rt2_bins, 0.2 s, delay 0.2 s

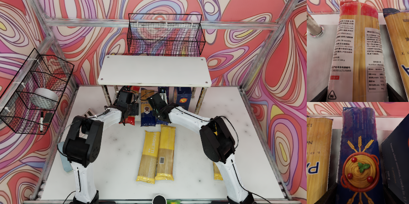R 494 -11 91, 72 -9 -69, -7 -100 5, 62. L 501 179 81, 68 -4 -73, -6 -100 1, 72. Camera -115 51 891, 63 -1 -78, 0 -100 1

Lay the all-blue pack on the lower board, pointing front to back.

0 122 128 133 128 128 128 54 131 128 132 127 124 128 19
